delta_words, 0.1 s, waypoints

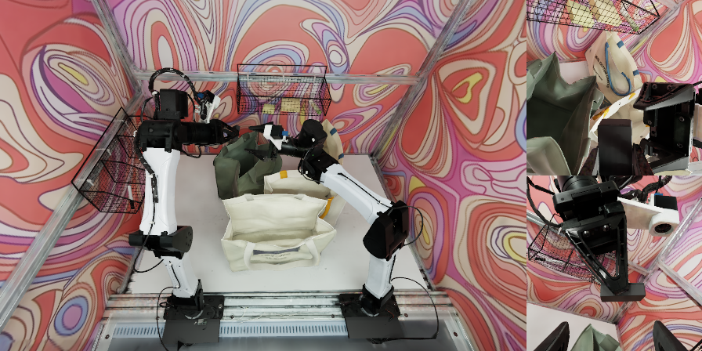R -33 452 508, -98 -10 14, 17 -49 86, 69. L -90 435 512, 72 46 52, 69 -56 -46, 25. Camera 886, 1 78 63, 100 -1 0

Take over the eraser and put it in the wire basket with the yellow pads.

R left 18 up 10 away 12 tipaway 0 open 1 L up 1 away 1 tipaway 0 close 6
